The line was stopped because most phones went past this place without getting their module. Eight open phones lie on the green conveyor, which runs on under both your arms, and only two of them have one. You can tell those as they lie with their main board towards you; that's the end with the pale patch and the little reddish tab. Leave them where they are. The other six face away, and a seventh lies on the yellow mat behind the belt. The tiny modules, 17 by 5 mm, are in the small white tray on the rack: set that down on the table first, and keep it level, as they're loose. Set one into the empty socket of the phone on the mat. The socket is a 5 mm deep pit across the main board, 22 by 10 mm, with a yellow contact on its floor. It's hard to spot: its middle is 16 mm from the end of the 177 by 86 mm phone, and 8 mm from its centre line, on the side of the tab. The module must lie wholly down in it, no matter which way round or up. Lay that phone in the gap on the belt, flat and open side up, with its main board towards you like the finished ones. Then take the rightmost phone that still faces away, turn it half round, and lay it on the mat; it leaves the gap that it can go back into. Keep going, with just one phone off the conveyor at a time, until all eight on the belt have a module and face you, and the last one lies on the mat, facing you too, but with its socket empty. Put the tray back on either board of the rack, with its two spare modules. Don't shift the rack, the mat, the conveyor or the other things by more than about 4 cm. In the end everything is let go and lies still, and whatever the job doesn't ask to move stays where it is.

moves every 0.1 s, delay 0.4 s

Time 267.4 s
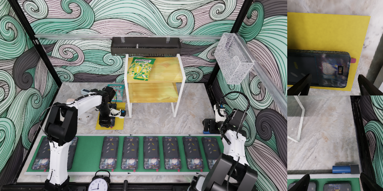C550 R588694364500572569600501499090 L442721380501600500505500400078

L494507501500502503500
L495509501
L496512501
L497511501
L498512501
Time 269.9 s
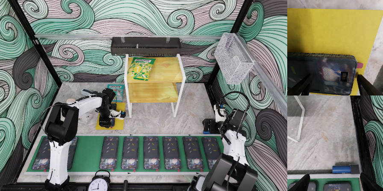C550 R588694364500572569600501499090 L441725382500600503503503400068

L500503497499500500460
L500494498
L500486498
L500472499
L500460500
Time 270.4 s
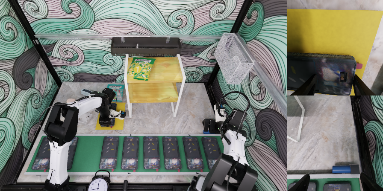C550 R588694364500572569600501499090 L441725382500600504503504400059

L500449499
L501442499
L496449481503500499490
L491458465
L485472443
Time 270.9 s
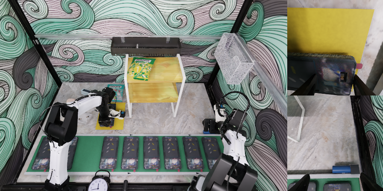C550 R588694364500572569600501499090 L441721380499600500503500400059

L482482430501501499490
L482488427
L486489431504501498490
L487489434505500498490
L487491435505500498490
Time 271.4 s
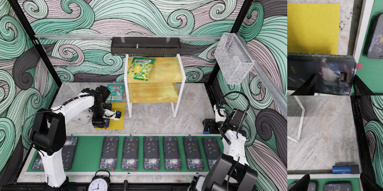C550 R588694364500572569600501499090 L436709367498600499503499400059

L486494436504499498490
L486497438503499499490
L489505452
L492513466
L495519484499497501490
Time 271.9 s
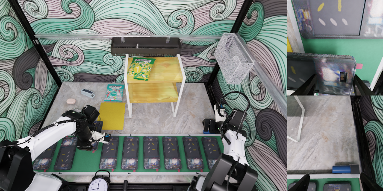C550 R588694364500572569600501499090 L427707334498600500500500400059

L500522496501497500490
L504517506503498499490
L506514509504498498490
L506507510504498498490
L505502509504499498490
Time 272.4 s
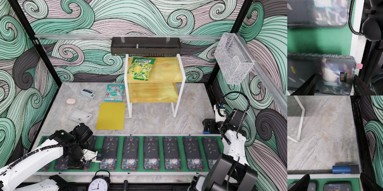C550 R588694364500572569600501499090 L422711315497600498499498400059

L505499508503499499490
L504498506
L504498505
L503498505
L503498505
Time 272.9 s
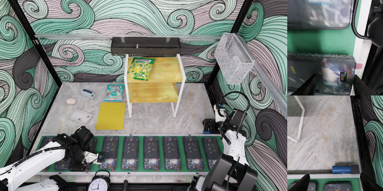C550 R588694364500572569600501499090 L422716315498600500500500400059

L502498504
L502497504
L502497504
L501497503
L501498503
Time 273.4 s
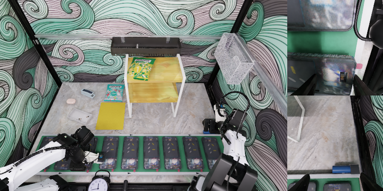C550 R588694364500572569600501499090 L423717316499600500501500400059

hold
hold
hold
L500502501
L500504502
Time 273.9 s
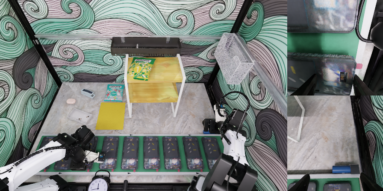C550 R588694364500572569600501499090 L424716316499600501501501400059

L500507503
L500509503
L499509501
L498510499
L497512496
L496512495
L496513495
L496513495
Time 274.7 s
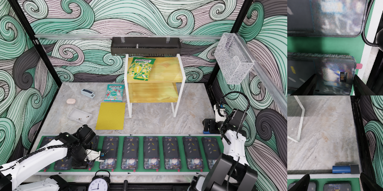C550 R588694364500572569600501499090 L425717319500600502501502400059

L496514495
L500500500500500500490
hold
hold
hold
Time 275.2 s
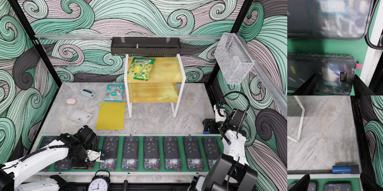C550 R588694364500572569600501499090 L425719319500600503501503400059

hold
L500501499500500500514
L500501499500500500513
L500501499500500500512
L499501499
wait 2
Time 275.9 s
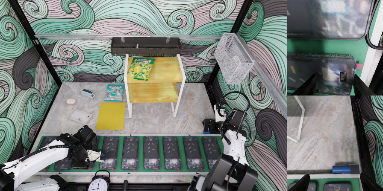C550 R588694364500572569600501499090 L425719319500600503501503400065

L499494499
L499487499
L499478500
L498472499
L490478502497500501500
L482485506496500502500
L465494518493501502500
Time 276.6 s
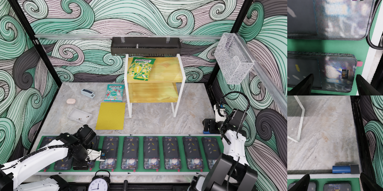C550 R588694364500572569600501499090 L425717320501600504501504400071

L455498529492504502500
L447500540491506501506
L448500545492510499506
L454501543493512498505
L459503538494512498500
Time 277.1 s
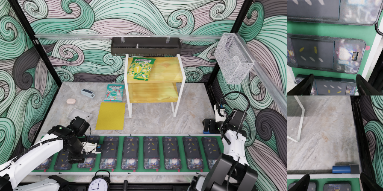C550 R588694364500572569600501499090 L421710325500600505506505400071

L474508524496511498500
L485511513496509498500
L495514501497507498500
L499514499498505498500
L500510498499503498500
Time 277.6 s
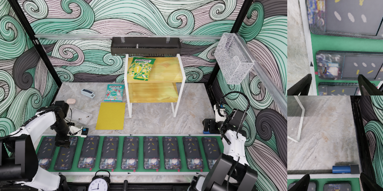C550 R588694364500572569600501499090 L397710345498600495508495400077

L501509495497503498500
L501508493496502498500
L501507492496502498500
L501506492497502498500
L501506492497501498500
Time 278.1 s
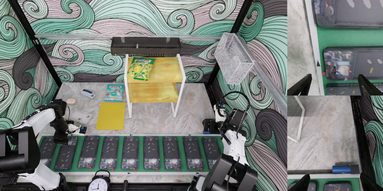C550 R588694364500572569600501499090 L394713348498600495502495400077

L502505492497501498500
L502504495497501498500
L503502497
L502501497
L502499498
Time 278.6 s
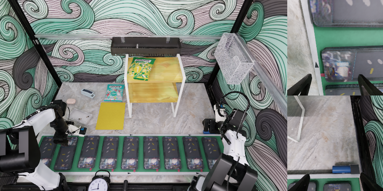C550 R588694364500572569600501499090 L394714348498600494501494400077

L501499498
hold
hold
hold
hold
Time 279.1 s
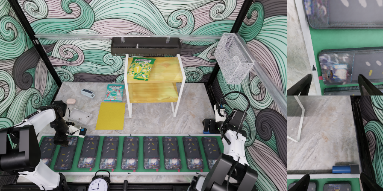C550 R588694364500572569600501499090 L394715347500600492500492400077

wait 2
L498502500501498501500
L497505499
L497505499501497501500
L496506500502496501500
L496507502502496501500
L496507502502496501500
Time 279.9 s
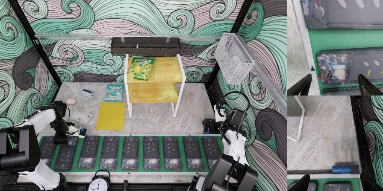C550 R588694364500572569600501499090 L394715346500600491500491400077

L497505503502497501500
L498503503502497501500
L499502503502498501500
L499502502
L499502502
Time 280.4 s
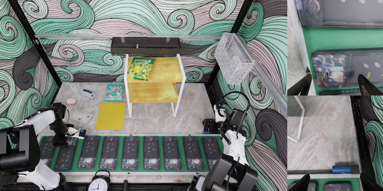C550 R588694364500572569600501499090 L394717345500600491502491400077

L499501502
L499503502
L499506501
L499506500
L499507500
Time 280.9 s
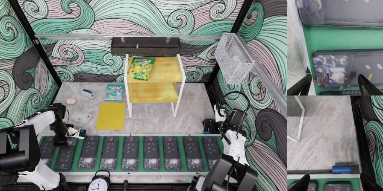C550 R588694364500572569600501499090 L393718345500600492504492400077

L499508501
L499508500
L499509500
L500500500
L500500500500500500500
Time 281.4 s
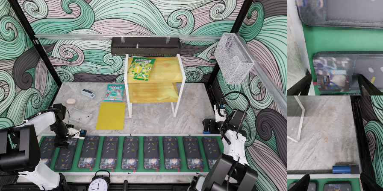C550 R588694364500572569600501499090 L393719345500600493504493400077

L500499500
L500498500
L500497501
L499496501
L499495501
L499495501
L499497501500500500496
L499498501
L500498501500500500460
L500498501500500500460
L500499501500500500460
L500499500500500500460
L500499500500500500460
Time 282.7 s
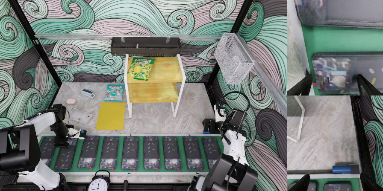C550 R588694364500572569600501499090 L393720345500600493505493400067

L500499500500500500460
L500490500
L500482500
L500469501
L500458502
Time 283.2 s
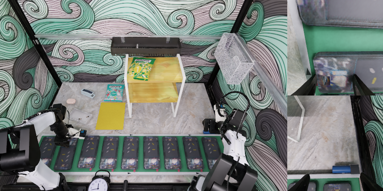C550 R588694364500572569600501499090 L393719345500600493505493400058

L503458505501493500490
L507463505499486500490
L515476513498469499490
L522486521497456499490
L528495529497443498490
L529499534497435498490
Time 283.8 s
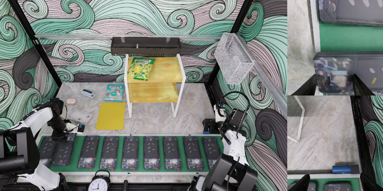C550 R588694364500572569600501499090 L393709348500600495508495400058

L530498535498430498490
L531497537499428499490
L534497535500427499490
L536497533500427498490
L540497529500426498490
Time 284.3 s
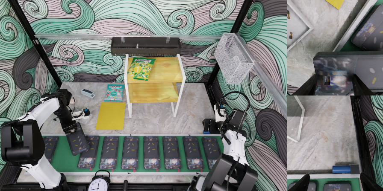C550 R588694364500572569600501499090 L400705359502600494559494420058

L542497526500426498490
L546497522500425498490
L547497518500425498490
L547497514500425498490
L547497513501425499490
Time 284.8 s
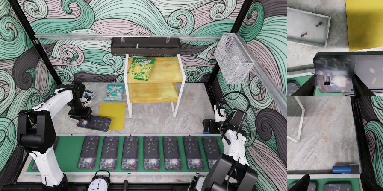C550 R588694364500572569600501499090 L414705372506600498599494492058

L547498512501425499490
L546499512501425500490
L539504510501433501490
L531509509501441502490
L517519506501457503490
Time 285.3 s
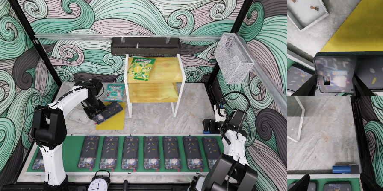C550 R588694364500572569600501499090 L433705378506600503571493570058

L507527506502471503490
L500529507503484502490
L498531507503491503490
L499526508503496502490
L499522509504498502490
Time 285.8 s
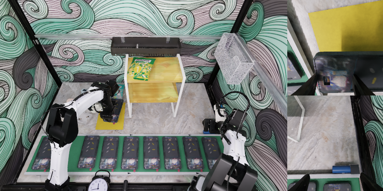C550 R588694364500572569600501499090 L449709380504600504511495599058

L499513508504499502490
L499507507503500502490
L498504506503500503490
L498504505502500503490
L497504504502500503490
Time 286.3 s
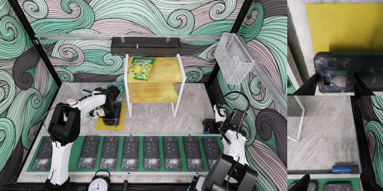C550 R588694364500572569600501499090 L449719380503600504500496600058

L497504504502500503490
L498503503502500502490
L499502501
L499504500
L500507499
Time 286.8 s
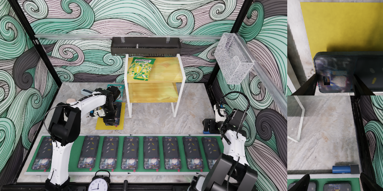C550 R588694364500572569600501499090 L449720381502600506499494600058

L500509500
L500510500
L501508500
L501506500
L501503500
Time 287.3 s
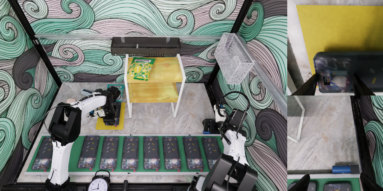C550 R588694364500572569600501499090 L448721382501600508499492600058

hold
hold
hold
hold
hold
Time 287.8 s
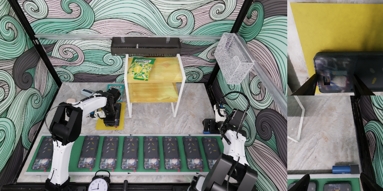C550 R588694364500572569600501499090 L448724382501600508499492600058

hold
hold
hold
L501500500499500500514
L501500500499500500514
L501499500500500500513
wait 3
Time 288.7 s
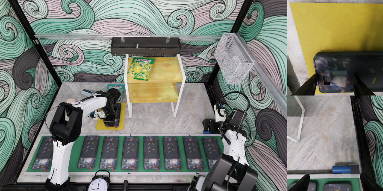C550 R588694364500572569600501499090 L448724382501600508499492600064

R496500501 L500492500
R492499501501499500500 L500485500
R471499502501495500500 L499472500
R451500503502491500500 L499461499500501500500
R430500504503487500500 L489447492500508500500
R423500505504487501500 L479436484499515500500
R421499507505488501500 L459435470499530500500
R422499508505489501500 L442436462499541500500
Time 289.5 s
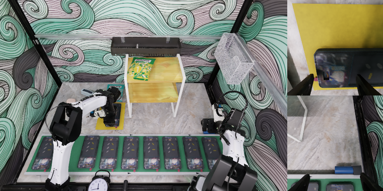C550 R583694365497572569600501503090 L448721382500600507499493600070

R423498509505490501500 L431455453498552500500
R424497510506491501500 L428474448496559501500
R424497512506491502500 L431491447496564501500
R424499513506492502500 L433496449497566500500
R423495516507492502500 L434496452499568499500
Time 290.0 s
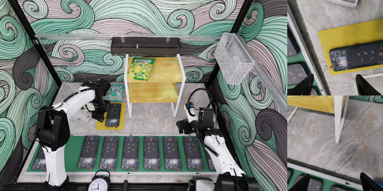C550 R548695366478570568596502529090 L436701376501600508523492597070

R420486520509491504500 L434494455501569499500
R418480523511490505500 L435495455501570499500
R416479523511490506500 L434496454501571500500
R414482520510489506500 L439497457501568500505
R413484518509488507500 L443497460501565501505
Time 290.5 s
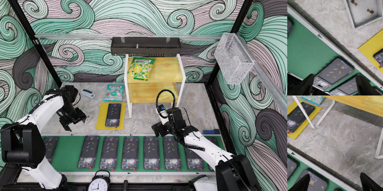C550 R514699365463570561586502551090 L405698356503600500577498563070

R412484519509488507500 L459498471502552501500
R412485519508487507500 L476498481502540501500
R410485521507486507500 L492498491502527501500
R410486521507485507500 L499498496502517500500
R410492522506484507500 L501498497502510501500
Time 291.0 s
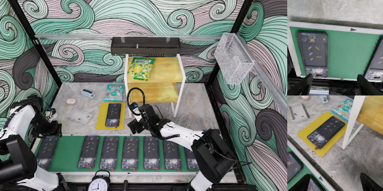C550 R480698369449565555574501567090 L380697340504600498600496504075

R411499519505482505500 L501498497502506501500
R413515518504481504500 L501498497502504501500
R414529515503481503500 L501498498502503500500
R423540511502482502500 L500498499
R432545507501483501500
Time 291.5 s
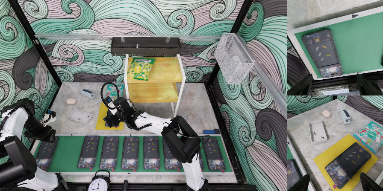C550 R445696379435558549561502579090 L376697337504600497597496478075

R454539501500487500500
R471531497500490500500
R487521493500494499500
R491514494501496500500
R493506495501497501500
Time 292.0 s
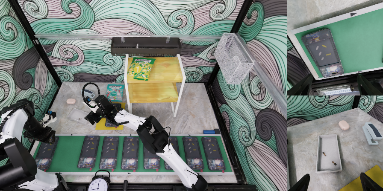C550 R413709388423552537544502590090 L376696336503600497597496474075

R493504495501497501500
R493503495502497501500
R493502496502498501500
R493502496502498501500
R493502496
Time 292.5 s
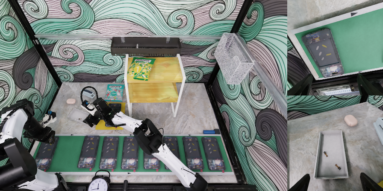C550 R410717388422554532540502592090 L376696336503600498597497474075

R493501497
R494498498
R496494500
R498493502
R499494502
R500496502
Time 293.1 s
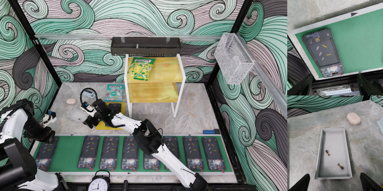C550 R409719386422554531538502592090 L376696337503600498597497474075

hold
hold
hold
hold
hold
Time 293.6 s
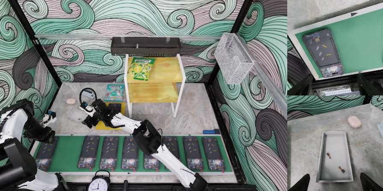C550 R408718386421552531537501593090 L376696337503600498597497474075

R501502500
R500503500
R500504500
R499506500
R498508500
R498511500
R498514500
R497517500
R496517500
R496517500
R496514500
R497512500
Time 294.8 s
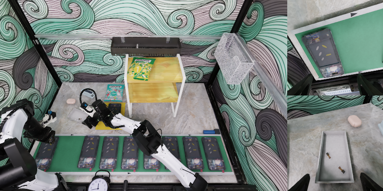C550 R407720387421552531537501593090 L376696337503600498597496474075

R497508499
R497506498
R497504498
R498504498
R498505498
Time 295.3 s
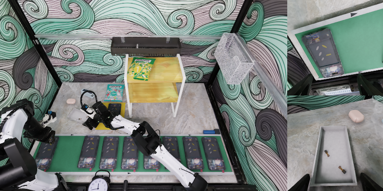C550 R407725387421553531537501593090 L376696337503600498597496474075

R498505498
R498505498
R499504498
hold
hold
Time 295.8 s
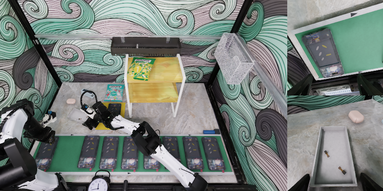C550 R406725387421552531537501593090 L376696337503600498597496474075

R501499502
R501499502
R501499502
R501499502
R501499502
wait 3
R501499501499500500460
R501500501499500500460
